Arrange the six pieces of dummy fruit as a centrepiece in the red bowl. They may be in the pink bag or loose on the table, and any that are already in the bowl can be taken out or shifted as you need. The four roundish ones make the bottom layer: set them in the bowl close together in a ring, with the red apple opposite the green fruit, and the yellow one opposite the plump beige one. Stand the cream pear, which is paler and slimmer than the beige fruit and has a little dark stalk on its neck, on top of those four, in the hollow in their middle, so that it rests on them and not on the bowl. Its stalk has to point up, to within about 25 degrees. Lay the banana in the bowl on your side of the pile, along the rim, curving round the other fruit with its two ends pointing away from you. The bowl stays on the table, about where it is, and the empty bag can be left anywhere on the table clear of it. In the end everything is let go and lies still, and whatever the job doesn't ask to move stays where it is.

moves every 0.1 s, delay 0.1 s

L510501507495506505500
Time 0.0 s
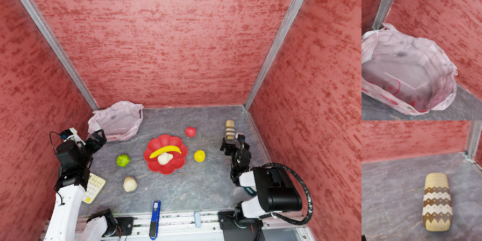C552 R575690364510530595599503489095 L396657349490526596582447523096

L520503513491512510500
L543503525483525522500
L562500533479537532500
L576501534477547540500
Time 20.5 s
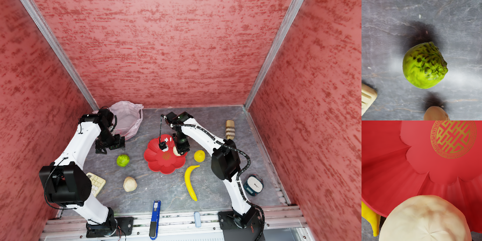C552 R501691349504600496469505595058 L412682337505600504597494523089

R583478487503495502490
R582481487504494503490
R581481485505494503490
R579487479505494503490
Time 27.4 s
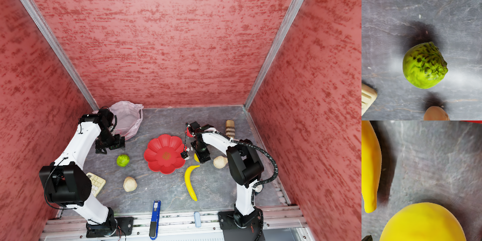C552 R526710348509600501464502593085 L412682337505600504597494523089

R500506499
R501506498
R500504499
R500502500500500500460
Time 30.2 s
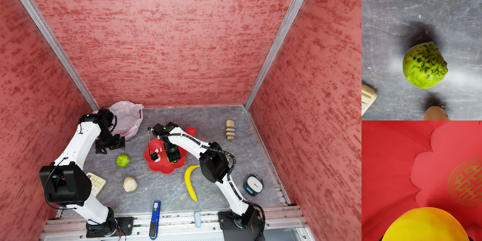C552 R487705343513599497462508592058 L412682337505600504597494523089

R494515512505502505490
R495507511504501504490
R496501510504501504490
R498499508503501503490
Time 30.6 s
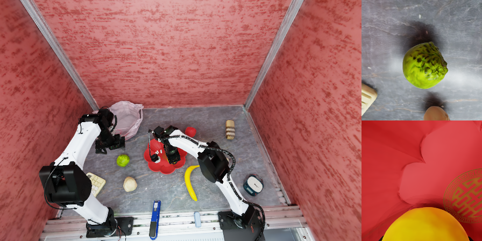C552 R486710344511599499463505593058 L412682337505600504597494523089

R499499506502501502490
R500498506502501502519
R500498506502501502519
R500498505502501502517
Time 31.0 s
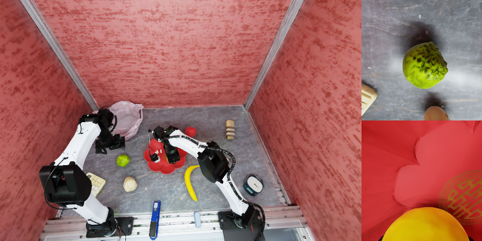C552 R486710345510600500463503593067 L412682337505600504597494523089

R500498503
R499497501
R499495501
R499494500
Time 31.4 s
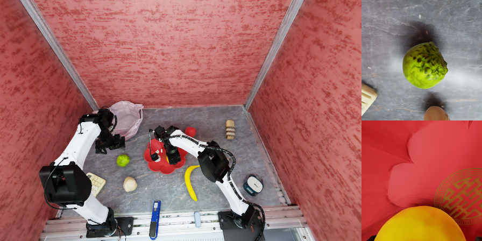C552 R486711346509600501464503593076 L412682337505600504597494523089

R499495500
R500495500
R499495500
R499495500
R499497500
hold
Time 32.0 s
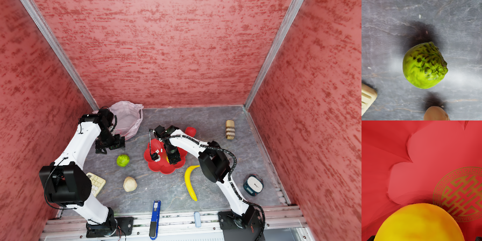C552 R486710346508600502464502593076 L412682337505600504597494523089

hold
hold
R500490500 L502511499
R499480500 L503521498
R499456500 L504544498
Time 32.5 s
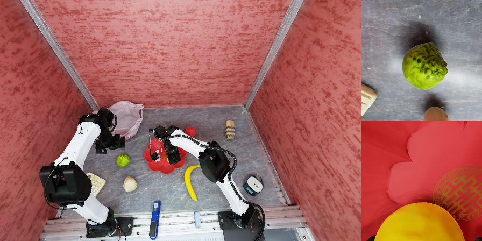C552 R486709346508600502464502593076 L412683337505600504597494523089

R500437500 L504558499
R514434514502516500500 L502559503
R531443525502531499500 L501553509504499500500
R549468539502548498506 L501541512505499500500
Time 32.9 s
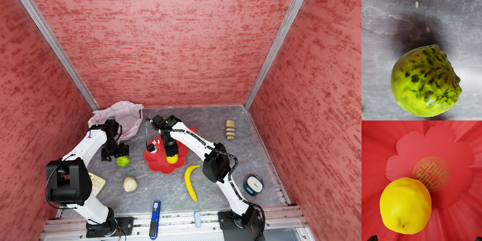C552 R483688350501600508470493595076 L413700334506600500597495522089

R558489550502559498506 L501533511505499500500
R559510554502563499507 L501524507504499500500
R554517556504565501500 L501519504503499500500
R547518552506559503500 L501513502
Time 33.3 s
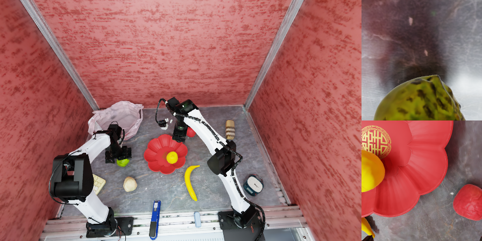C552 R500677367502599513526487596084 L413710337505600503597494522089

R539514551508554504500 L501508500
R528513542508542504500 L501506499
R520514535507532502500 L501505497
R511516522504520500500 L501505496498499500460
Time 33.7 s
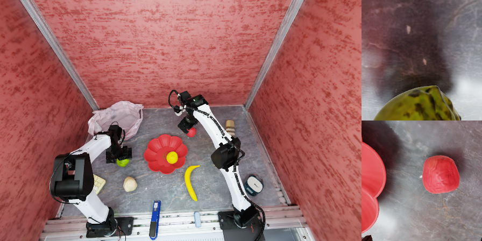C552 R512677379503599517570486570085 L413712338505600505597494522089

R505516516502511499500 L501505495498499500460
R502516513502506498500 L500504495498499500460
R502516511501503497500 L500503496498499500460
R502516511501502497500 L500502497499499500460
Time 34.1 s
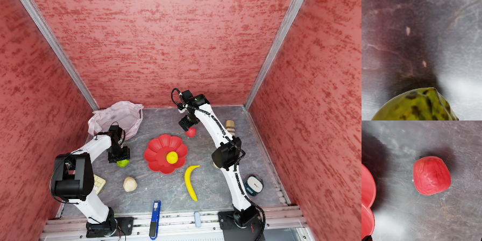C552 R514678382503598518578486561085 L413713338505600505597494523064

R503515510500502497500 L500501497499500500460
R502515508500501497500 L500501497
R502511506 L500501497
R502503504 L500501497
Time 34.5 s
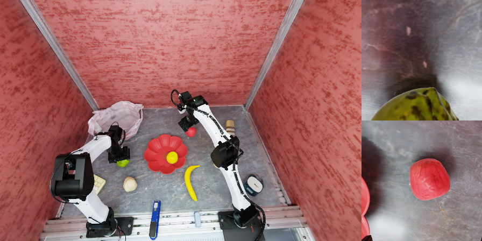C552 R514681384506598518578484560085 L413713338505600505597494523064

R501498501 L500501497
L500500497
L500500497
L500500497
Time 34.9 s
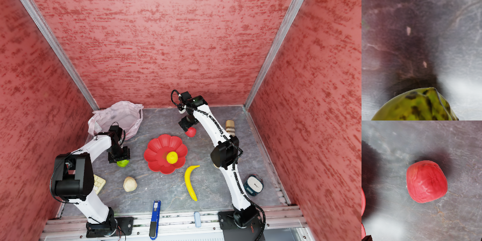C552 R514682384506598519578483560085 L413713338505600505597494523064

L500500497
L502489498
L503477499499502500490
L519456503499513500490
L534436509500524499490
L556430515504539499490
L569436511503549498490
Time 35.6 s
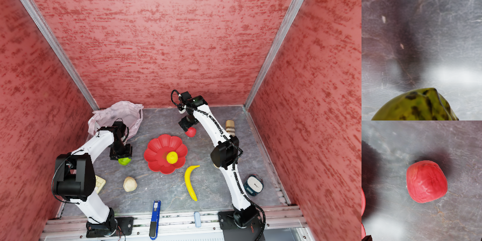C552 R514682384506598519578483560085 L420703339506600501599494509064

L576450501500555499490
L578459498499558500490
L579471495498560500490
L581477492499562500490
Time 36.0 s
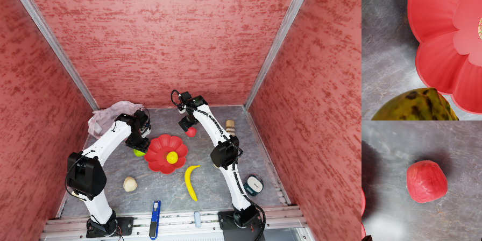C552 R514682384507598519578483560085 L445688343507600500589494454064

L561508493500549500490
L540537495500535499490
L516553501501519499490
L508556512503509497490
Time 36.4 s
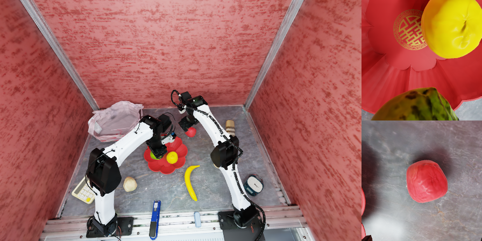C552 R514682384507598519578483560085 L463693339503600491557491418064

L510542519507505495490
L511530522508502493490
L511518522509501493490
L510513520508501494490
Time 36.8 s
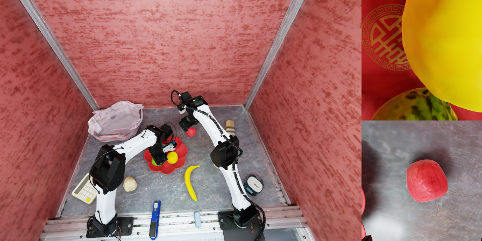C552 R514682384507598519578483560085 L463708338502599489553490416064

L508506517506501495490
L506502515505501496490
L505500513504501497490
L504500512503501497490
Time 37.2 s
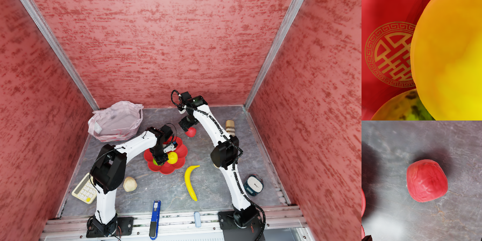C552 R514682384507598519578483560085 L464711340504600492553492415064

L503499512503500497519
L503499512503500497519
L504499510503500498517
L503497508502500498500
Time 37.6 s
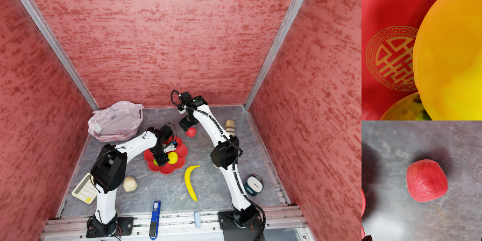C552 R514682384507598519578483560085 L465712341504600493552492415081

L502496507
L502495505
L502496503
L501498501
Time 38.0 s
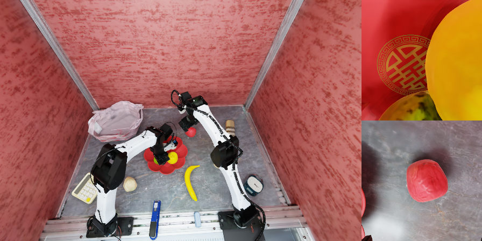C552 R514682384507598519578483560085 L465711343505600495552493415081

hold
hold
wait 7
R503501503499505505500 L499490499
R506502507499509509500 L499480499
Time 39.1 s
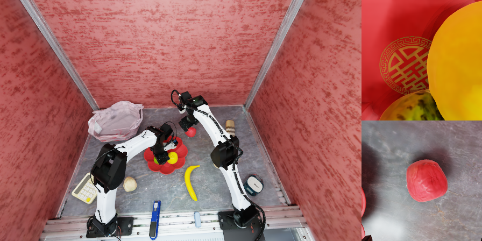C552 R514682384507598519578483560085 L465711343505600495552493415081

R510515513495514513500 L488462493499493501500
R512526519493518516500 L476447486497486502500
R505543521492514512500 L456442473494474503500
R496562519491509507500 L442440465493465504500
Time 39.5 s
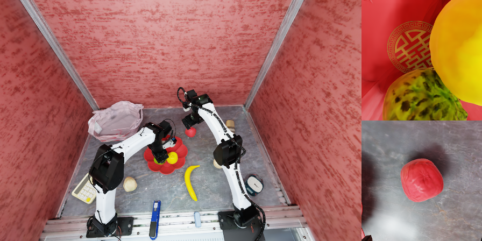C552 R519683387499599515586493550085 L462703342504600493557492418081

R489570515492504503500 L433450454490458506506
R487566511494501502500 L430465444487454508506
R488553510497501502500 L438478442485456508505
R488544512 L447484445487459508500
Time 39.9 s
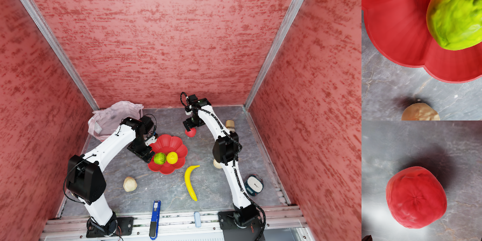C552 R520698390498600508589499546085 L443687330503599488584490447087

R489540511 L463487456490468506500
R490539508 L474490464492475505500
R492537505 L486493475495484503500
R492535504497500501500 L493496482497491501500
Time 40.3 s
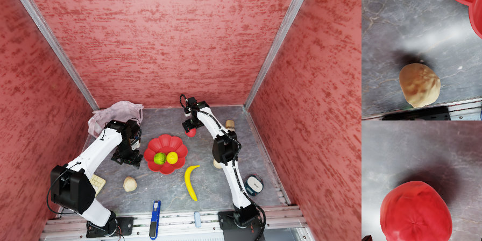C552 R519703392496599510589499545085 L432684318503598479597492476088

R493531502497500501500 L496497487498495501500
R493528501496500500500 L497497489499496500500
R494525500496500500500 L497497490499497500500
R494523500497500500500 L497497490499497500500
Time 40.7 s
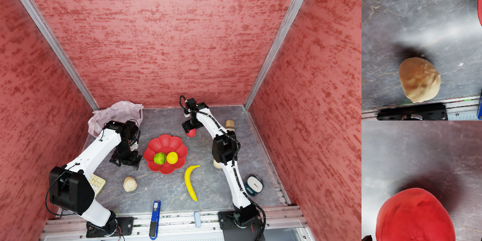C552 R518706393496599510589499545085 L432684316503597478598492480088

R495521499497500500500 L498497492
R495519499497500501500 L499498495
R495519499497500500500 L499499498
R497515499497501500460
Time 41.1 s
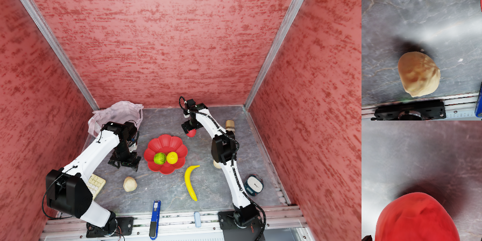C552 R517709393496600508589500546085 L431683314504597478598492482088

R498507500499501500460
R499497502501501501460
R499494503502500501460
R499494503502500501460
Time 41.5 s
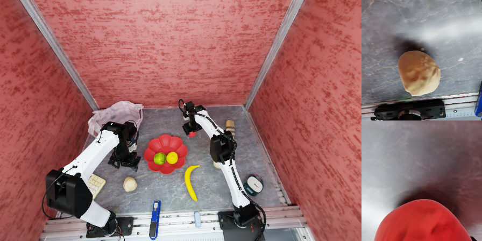C552 R517713392497600505589500545063 L431683314504597477598492483088

R499494502502500501460
R499494502
R499494502
R500495501
